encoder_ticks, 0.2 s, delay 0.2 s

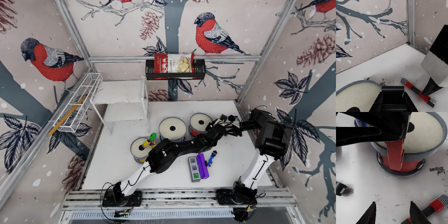R joints -24 117 86 -69 -49 -104, 371 -331 108, 19 75 -64, 97 -26 -1, 44. L joints -64 142 115 13 -35 1, 386 -260 178, 87 -44 -22, -48 -86 -17, 25. Camera -124 59 879, 65 -1 -76, -1 -100 0
1777,3382,3031,1261,1487,864,44,1325,3669,3360,2194,1649,2061,25

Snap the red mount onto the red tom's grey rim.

1777,3382,3031,1261,1487,864,44,1324,3666,3357,2172,1649,2060,0
